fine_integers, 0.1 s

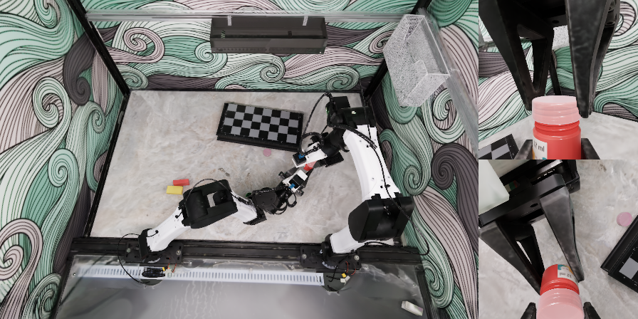R 268 -229 216, 2 27 -96, 90 41 13, 34. L 265 -213 174, 69 -68 25, -63 -74 -23, 32. Camera -140 -16 995, 46 3 -89, 3 -100 -2
26832,-22909,21577,-15981,-25268,-3562,3375,26473,-21330,17449,14959,-8306,21220,3208

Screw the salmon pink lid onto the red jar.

26895,-22726,20937,-15936,-25164,-3290,0,26477,-21260,17735,14835,-8182,21234,0
